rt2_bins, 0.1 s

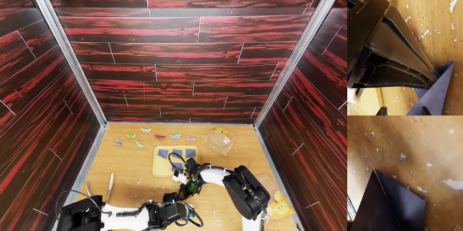R 194 -11 15, -40 61 -69, 43 -54 -73, 0. L 190 14 52, 69 -25 -68, -68 11 -73, 27. Camera -57 -1 888, 70 4 -71, 4 -100 -1

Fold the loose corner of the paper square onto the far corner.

0 132 127 135 132 125 125 255 128 128 128 129 128 128 176
